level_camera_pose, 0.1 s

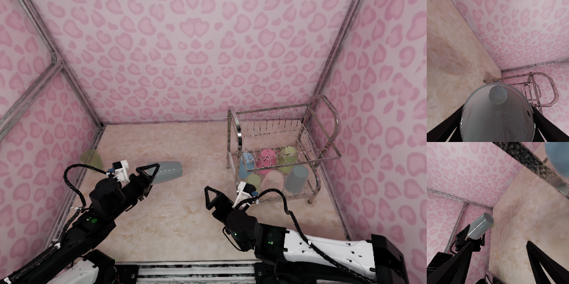R -9 666 329, -49 22 84, 45 89 3, 85. L -221 654 413, 52 20 83, 35 -93 0, 79. Camera 875, -2 76 64, 100 2 0
R498666332451522584545589503085 L445663353552520583535407500079

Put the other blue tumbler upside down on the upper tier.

R489658333445512582524597502086 L450655352556503583520403490039
